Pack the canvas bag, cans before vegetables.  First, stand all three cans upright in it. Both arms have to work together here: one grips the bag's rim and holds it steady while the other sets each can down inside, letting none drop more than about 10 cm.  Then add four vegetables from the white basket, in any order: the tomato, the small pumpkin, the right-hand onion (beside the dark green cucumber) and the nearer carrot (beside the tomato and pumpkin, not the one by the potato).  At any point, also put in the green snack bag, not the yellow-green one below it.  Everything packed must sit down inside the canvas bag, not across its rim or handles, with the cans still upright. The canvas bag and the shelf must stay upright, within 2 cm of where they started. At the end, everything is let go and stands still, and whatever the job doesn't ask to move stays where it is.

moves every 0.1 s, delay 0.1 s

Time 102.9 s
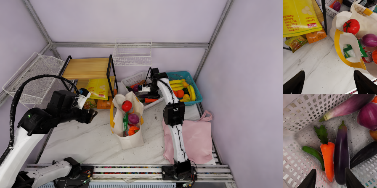C551 R516697401474595517502483599048 L434643334525576561592501462079

R499502501
R500498501
R500498500
R501498500
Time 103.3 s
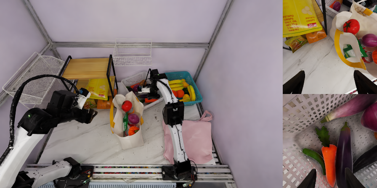C551 R515699401473595515501484599048 L434643334525576561592501461079

R501498500
R501498500
R501498500
R501498500
R501498500
R501498500
R500502500500499498500
R500505500500499497500
R500510501499499495500
R500516501499499493500
R500519501499499492500
R501520500498499493500
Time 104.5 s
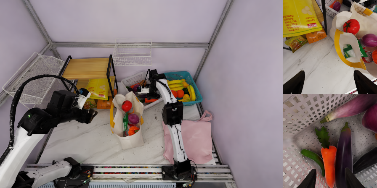C551 R514700402475596515499484599048 L434643334525576561592501461079

R500522501498499494500
R500525502497500495500
R499526504498500496500
R498524505499500497500
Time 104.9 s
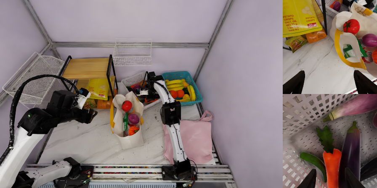C551 R514707401479597511497488599048 L434643334525576561592501461079

R498519505
R499518504
R499519502499501498500
R499519501498501497500
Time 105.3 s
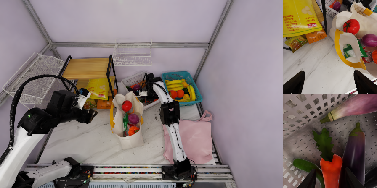C551 R512712402479597511497488599048 L434643334525576561592501461079

R499518502498501497500
R499517502498501498500
R500511502
R501505502
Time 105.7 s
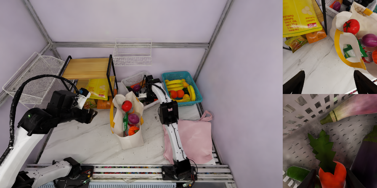C551 R512717402480598509496490599048 L434643334525576561592501461079

R501502502
R502502501
R502503500
R502503500
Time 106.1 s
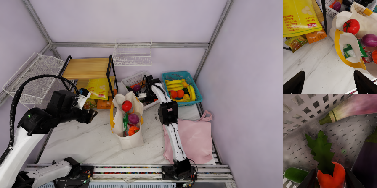C551 R512717402480598509496490599048 L434643334525576561592501461079

R502503500
R502503500
R501502500
hold
hold
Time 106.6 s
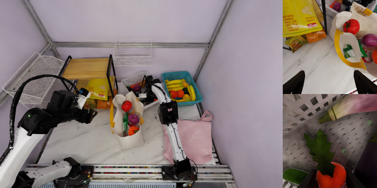C551 R512717403481598509497490599048 L434643334525576561592501461079

hold
hold
R500500499500500500495
R500500500500500500495
R500500500500500500490
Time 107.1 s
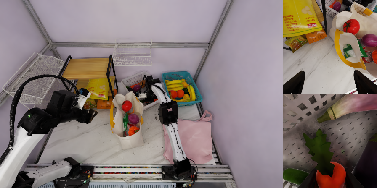C551 R512717403481598509497490599044 L434643334525576561592501461079

R499500499500500500490
R500500500500500500490
R500500500500500500490
R500500500500500500490
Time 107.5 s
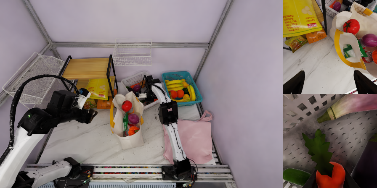C551 R512717403481598509498490599037 L434643334525576561592501461079

R500500499500500500495
R500500500500500500495
R500500499500500500495
R500500500500500500505
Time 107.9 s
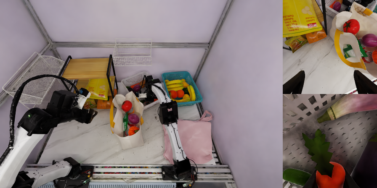C551 R512717403481598509498490599036 L434643334525576561592501461079

R500496500
R500492500502500500500
R500486500
R500480500503500501500
R500470500505500501500
R500461500506500502500
R500450500508500503500
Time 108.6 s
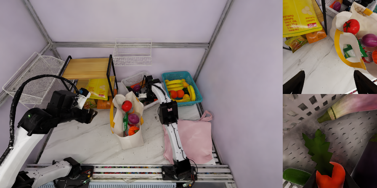C551 R512717402482598509497490599036 L434643334525576561592501461079

R499442502510500503500
R500438500511500504500
R501437499510501504500
R504426493508513508500
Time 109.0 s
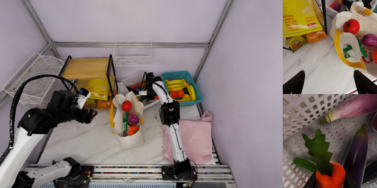C551 R512706403480597515498484599036 L434643334525576561592501461079

R507415488505524513500
R509404483504532518500
R510399479503536521500
R511402477503538524500
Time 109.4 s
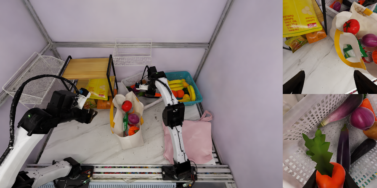C551 R513686399475594524519480596036 L434643334525576561592501461079

R512406476503540525500
R504419474500538524500
R496430472498536524500
R482448466493533521500
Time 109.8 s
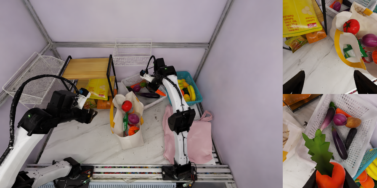C551 R516661393470588537557485581036 L434643334525576561592501461079

R470459460491530518500
R455469450489530515500
R450474445488531513500
R451477443490534511500
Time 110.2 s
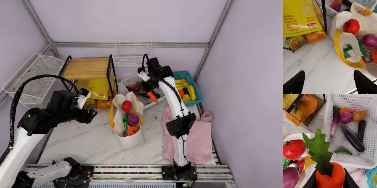C551 R503654380468588535578504563036 L434643334525576561592501461079

R453481444491536510500
R457486449494537510500
R460488454498537511500
R471496467501533510500
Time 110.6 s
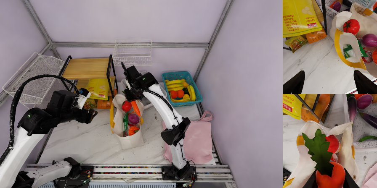C551 R483653359472591531591514539037 L434643334525576561592501461079

R476499481505529511500
R483509496508521510500
R485517504509515510500
R486521509510510510500
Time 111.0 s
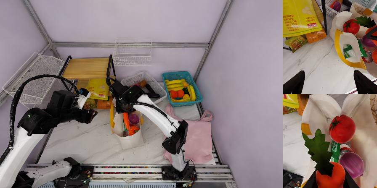C551 R475663347480593532597515519037 L434643334525576561592501461079

R484520511511506511500
R484511512511504511500
R485503514511503511500
R487497515511503511500
